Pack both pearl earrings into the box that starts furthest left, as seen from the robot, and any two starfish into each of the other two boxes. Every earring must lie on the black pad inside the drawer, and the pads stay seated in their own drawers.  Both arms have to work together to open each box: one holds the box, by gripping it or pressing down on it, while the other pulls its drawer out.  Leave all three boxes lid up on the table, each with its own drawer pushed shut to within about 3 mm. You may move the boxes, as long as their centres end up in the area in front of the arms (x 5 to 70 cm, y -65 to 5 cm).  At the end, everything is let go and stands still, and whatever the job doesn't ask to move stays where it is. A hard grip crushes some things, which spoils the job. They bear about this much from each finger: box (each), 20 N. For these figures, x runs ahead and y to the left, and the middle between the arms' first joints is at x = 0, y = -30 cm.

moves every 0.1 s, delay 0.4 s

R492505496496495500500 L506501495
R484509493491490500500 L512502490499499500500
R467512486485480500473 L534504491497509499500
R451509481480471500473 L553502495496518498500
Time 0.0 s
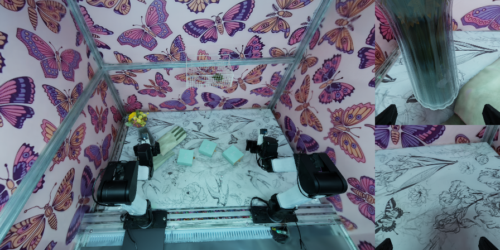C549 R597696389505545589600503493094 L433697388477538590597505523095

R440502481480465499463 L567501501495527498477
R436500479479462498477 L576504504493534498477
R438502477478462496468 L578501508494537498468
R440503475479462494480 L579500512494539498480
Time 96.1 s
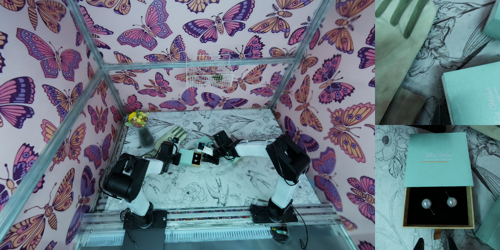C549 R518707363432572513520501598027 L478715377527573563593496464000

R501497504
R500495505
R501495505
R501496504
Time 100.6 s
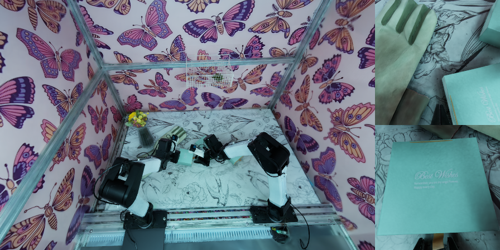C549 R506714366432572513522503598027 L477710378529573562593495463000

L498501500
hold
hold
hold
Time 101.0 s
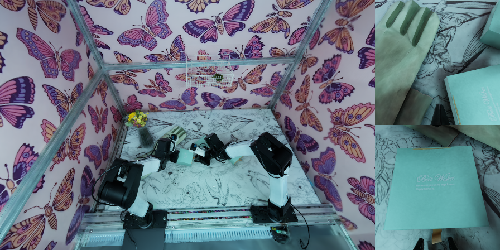C549 R506713366431571513521502598027 L476709378528573563593496463000

hold
R507497500500504500500 L502497497498501501500
R515494500500507499500 L503494495497501501500
R536486499499514498500 L523488498499505500514
R552478500499521497500 L543482504503509499508
R566475498498526496500 L564483507505513498512
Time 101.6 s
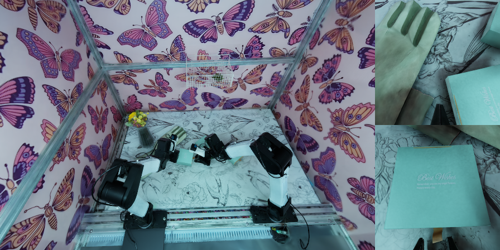C549 R507713365431571513521502598027 L476709377527574562593496464000

R572477495497528496500 L574488507504515497505
R575484491494528495500 L576497505502515497512
R578491487492527494500 L577498505502516496508
R578495486492527494500 L577497505503516496511
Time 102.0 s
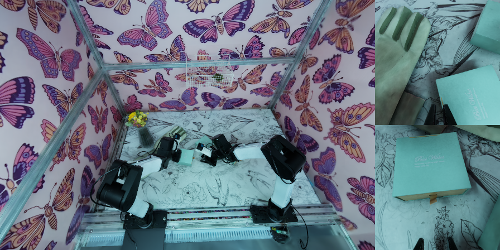C549 R520705364434571524535501594027 L486704378533572561589498455009

R578498485492526494500 L578497505503517496508
R576505485492525495500 L579498503502518496505
R575510487493525496500 L580500501501519496500
R564520497500522498500 L580502498501520496500
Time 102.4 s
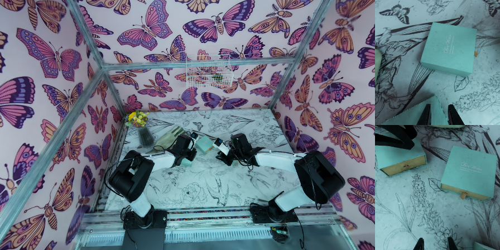C549 R543696363443571541559501581027 L510704379544571555579498439024

R553525508507518500500 L579506495500520497500
R532537502501511499500 L576509493498520498500
R517540496496506499500 L573511492498520499500
R504525497496501499500 L560509493498516499500
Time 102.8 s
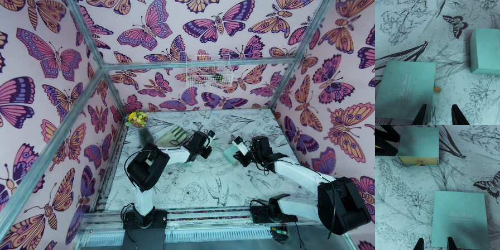C549 R569697362459572556581500559027 L538702381557567548566498425028

R501513499 L548508494499513499500
R499502503 L528515494498508499500
R499501503 L515522496498504500500
R499503501 L507522495498503500500
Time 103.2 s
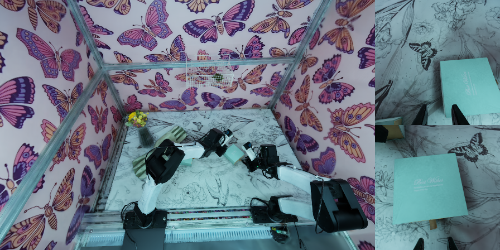C549 R576708360464575556585502552027 L558702382566564540553498415028

R499503501 L507517496
R500503500 L507512496
R500502500 L507511495
L507512495
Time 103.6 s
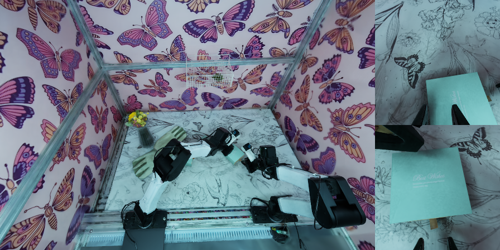C549 R576708361464574557585501553027 L563704382567565536550497413028

L506512495
L505512495
L504508495
L503502497
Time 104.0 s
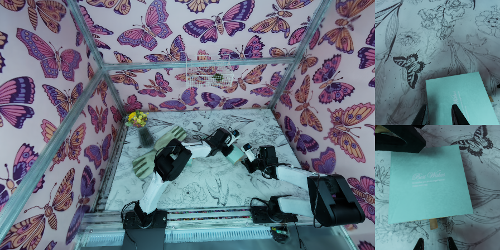C549 R576708361464575556585502553027 L564704383568564536549497413028

L502500498
hold
hold
hold
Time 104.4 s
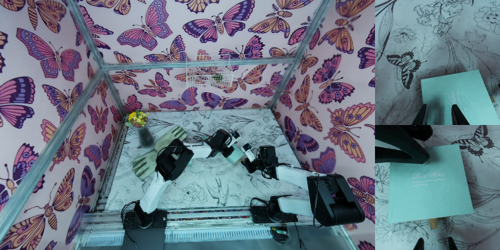C549 R576708360464575556585502553027 L565707381569564535548496412028

hold
hold
hold
hold
hold
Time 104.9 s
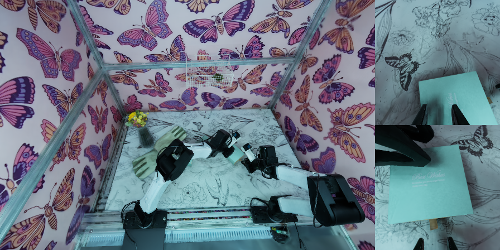C549 R576708361464574556585502553027 L565707381569564535548496412028

R495500502500494500500 L499502500
R491500505501487500500 L499504501
R489502507501485501500 L500507501
R488503506501484501500 L500510501
R491503506502488502500 L501511502501500499500
R492502508504491502500 L502509503
R496504505503496502500 L501511502
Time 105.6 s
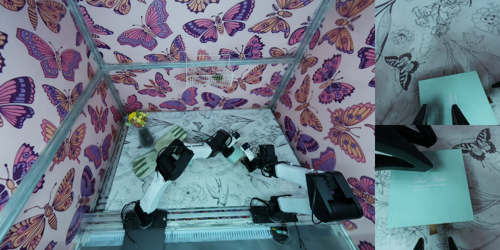C549 R574709363460575552580501560027 L565708381569564534548496412028

R498506501500499502500 L499515501500500500500
R499503499 L498514500
R499502498 L497514499
R498501498 L495514498498499503500
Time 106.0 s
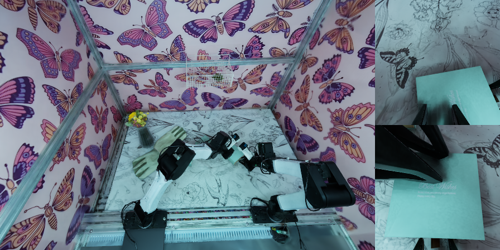C549 R573711364457575549576501565027 L565711382569563535547496412028

R498501498 L495514498498499503500
R498501498 L495514498497499504500
R499501498 L495514498497499504500
R498501498 L495514498497499504500
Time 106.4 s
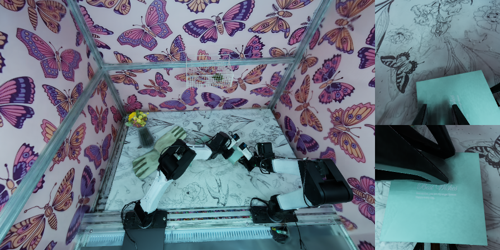C549 R573712364457575549576501565027 L566711382571561535547497412028

R498501498 L495513498497499504500
R499501498 L495513498497499504500
R499501498 L495513497497499504500
L495513497497500503500
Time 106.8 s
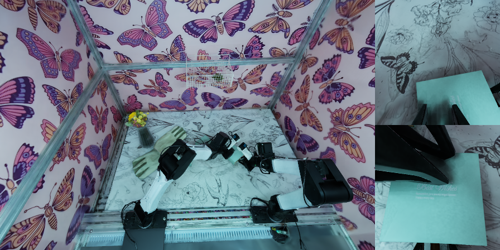C549 R573712364456575549576501565027 L566711382571561536547497412028

L495513497497500503500
L495513497497500503500
L495513496497500504500
L495513496497500504500
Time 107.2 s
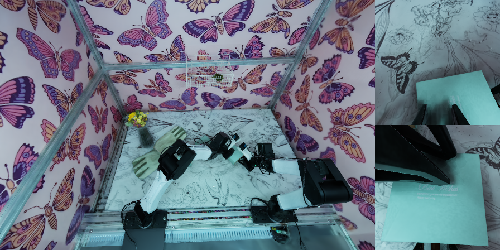C549 R573712364455574550575502566027 L566711382571561536547497412028

L495513496497500504500
R500501499500500500481 L495513496497500504500
R500501499500500499481 L496512497497500503500
R500501500500500499490 L496512497498500503500
L496512497498499503500
L496512496498500503500
L495512496497500504500
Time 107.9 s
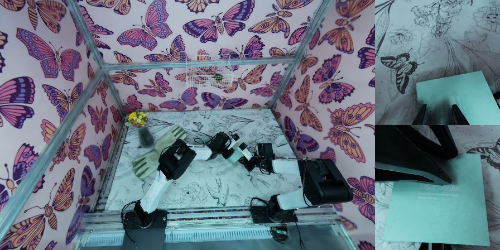C549 R573712364455574550576502566009 L566711382571561536547497412028

L495512497497500504500
L495512496497500504500
R503500495499499500500 L496511497497500503500
R505501490 L496511497497500503500
R509501480498497500500 L496511497497500503500
R514502471498496500500 L496511496498500503500
R515502463497495500500 L496511496498500503500
R514503460497493500500 L496512496497500503500
R513501472499497499500 L495512497497500504500
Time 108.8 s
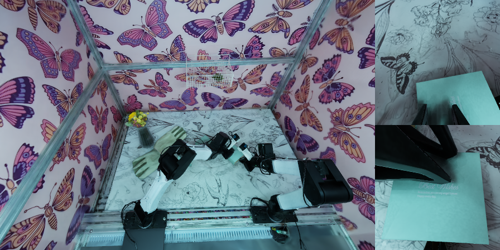C549 R574712363455574550576502565009 L566711382571561536547497412028

R511499484501500499500 L495512496497500504500
R505499492 L496511496497500503500
R502498496 L496511496497500503500
R501498498 L495512497497499503500
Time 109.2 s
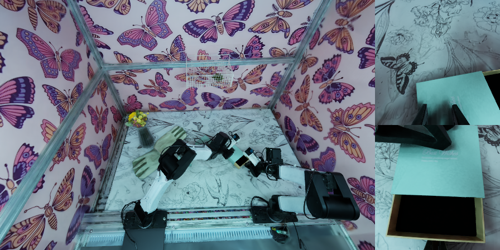C549 R580712354455575549576503565009 L566711382571561536547497412028

R501498498 L495511497497499504500
R500497500500499500513 L495511497497499504500
R499496501500499500513 L496511496497500503500
R499496501500499500509 L495511497497500503500
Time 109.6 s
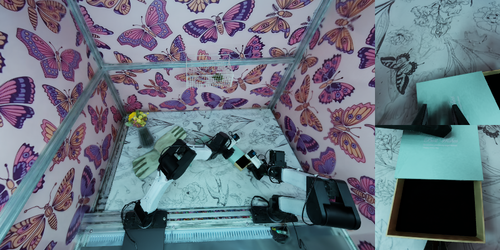C549 R581712352455575549576502565009 L566711382571561536547497412028

R499495502 L495511497497500503500
R499495503 L495511497497500503500
R500495504 L496512496497500504500
R500494504 L496512496498500504500
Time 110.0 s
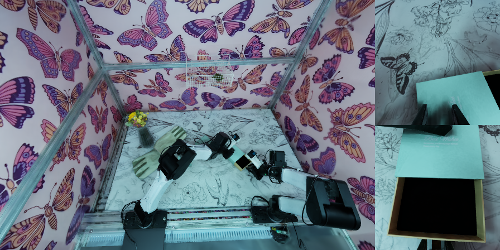C549 R581712352455575549576503565021 L566711382571561536547497412028

R500494504 L496511496498500504500
R500495504 L495511497497499503500
R499496503 L495511497497500503500
R499498501 L495511497497500503500
L496511496497500503500
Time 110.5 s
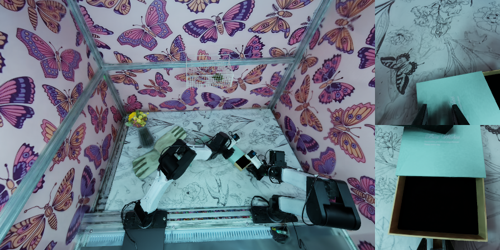C549 R581712352455575549576503565021 L566711382571561536547497412028

L496511496497500504500
L496512496497500504500
L495511497497499503500
R498495494497499501500 L495498497497500503500
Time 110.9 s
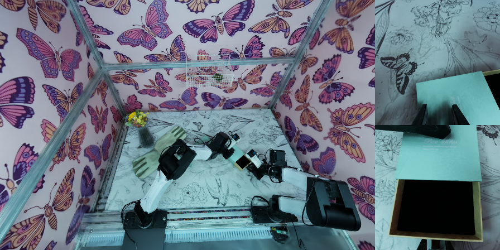C549 R581711352455575549576502565021 L566711382571561536547497412028

R497491487493499501500 L495485497497500503500
R489475478491495501500 L496486496497500503500
R480464469489491501500 L496486496498500503500
R466464464491484501500 L496487496
R457470461492479500500 L496487497
R451487461493476499514 L496486497
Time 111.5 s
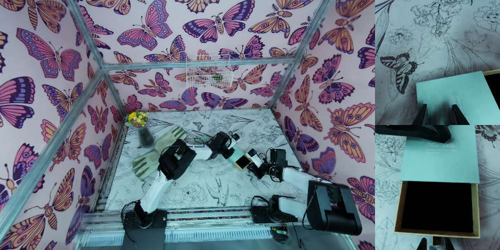C549 R581707352455575548575503566021 L566711382570562535547496412028

R449494466496475499514 L496486497
R447501472500476499508 L497487498
R446504477503477500500 L499487500
R445510480505478501500 L502488502
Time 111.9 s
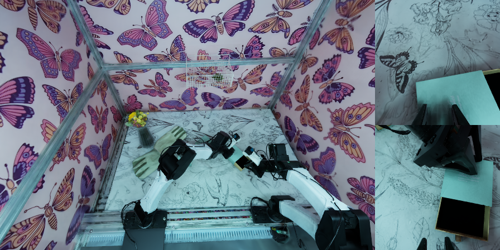C549 R566692342444575534554502584031 L566711382569564534547496412028

R445518482505478501500 L504488503502499497500
R446525487507481503500 L505488504503499497500
R446528492509483506500 L505488504503500496500
R470534491503490502500 L504489504503500496500
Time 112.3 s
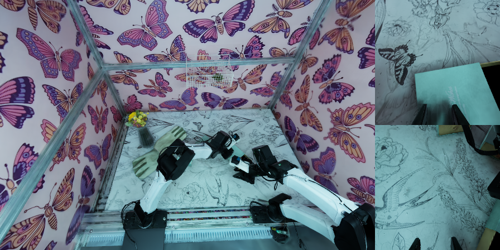C549 R550692332436575517527501596035 L564711380567567532547495412028

R492538488498495496500 L504489504503500496500
R503526493497499496500 L505489504503500496500
R504516496498501497500 L505489503503500497500
R502508499 L503485503502500498500
